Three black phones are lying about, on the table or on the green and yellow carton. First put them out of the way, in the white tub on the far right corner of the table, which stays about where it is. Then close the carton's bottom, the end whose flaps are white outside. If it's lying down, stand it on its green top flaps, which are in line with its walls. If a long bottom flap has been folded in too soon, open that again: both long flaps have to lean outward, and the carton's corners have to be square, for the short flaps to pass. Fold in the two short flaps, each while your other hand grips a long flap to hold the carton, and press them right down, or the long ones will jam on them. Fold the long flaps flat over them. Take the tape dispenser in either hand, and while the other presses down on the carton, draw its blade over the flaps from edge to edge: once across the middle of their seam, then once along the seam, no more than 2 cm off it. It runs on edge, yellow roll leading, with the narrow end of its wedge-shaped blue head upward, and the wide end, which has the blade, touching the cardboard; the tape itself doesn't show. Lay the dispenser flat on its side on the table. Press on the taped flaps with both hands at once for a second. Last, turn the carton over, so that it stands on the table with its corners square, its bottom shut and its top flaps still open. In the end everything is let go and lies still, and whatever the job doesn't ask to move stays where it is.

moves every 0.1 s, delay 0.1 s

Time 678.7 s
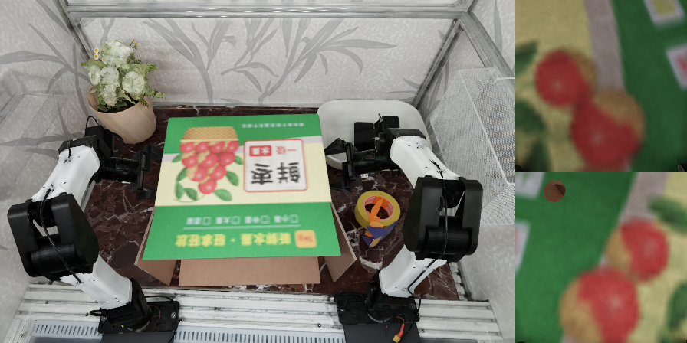C556 R541679373416552514502529404093 L439681370578558523499464593093

R477484486495494519500 L531478487501508488500
R477484486495494519500 L531479487501508488500
R477484486495494519500 L531478487501508488500
R477484486495494519500 L531478487501508488500
R477485486495494519500 L532480487500508488500
R477486486494494519500 L532481487500508488500
R477490486493494518500 L531485487499508488500
R477494487492494518500 L531488488498508488500
R478499487490494518500 L531493488496508487500
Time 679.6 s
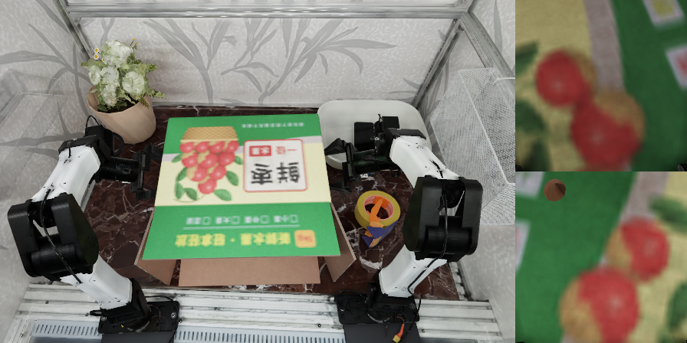C556 R541679373415552514502529404093 L439681370577559524499464593093

R478503486489494517500 L531497488495508487500
R481504486490495514500 L528501489495508488500
R484503487491496512500 L525504489494507490500
R489502489493497508500 L519504491495506492500
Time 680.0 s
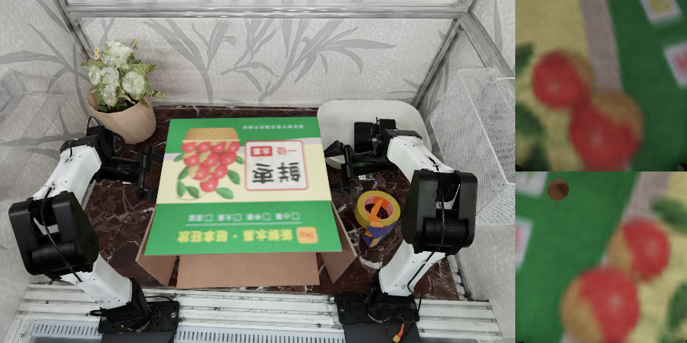C556 R540682374415551512502526404093 L439683370577560523499466594093

R494505491494498504500 L512505492495504494500
R501506495496500501500 L505506494496502496500
R508507499497502498500 L497505497497500497500
R516506505502504498500 L487503501502496496500
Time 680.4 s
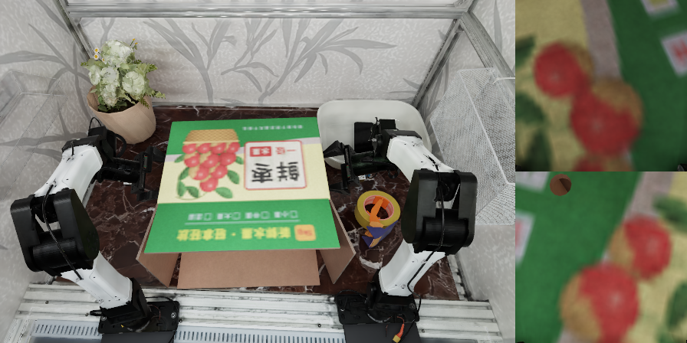C556 R541683374415552512503527404093 L439684370577560521499467594093

R521503510507506499500 L479501504506493494500
R523498512518506501500 L474498500517490491500
R521494511527505501500 L477495493525490488500
R515489503537503502500 L483491485536492489500
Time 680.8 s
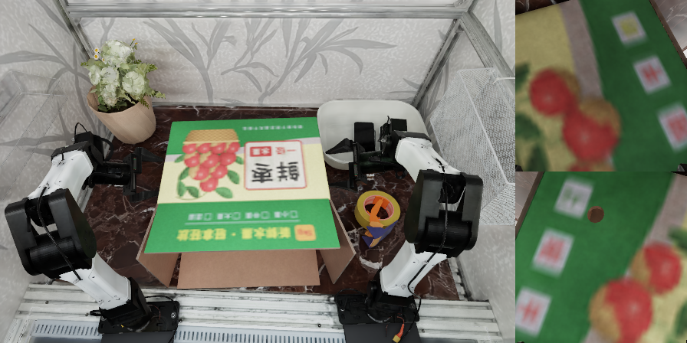C556 R548684378418553523498537407093 L430686371576556534489460591093

R510484501544501503500 L487486484545494492500
R505481496548498504500 L493488486547498498500
R502480494549496505500 L498490490547501504500
R500480490548494505500 L503489495545504509500
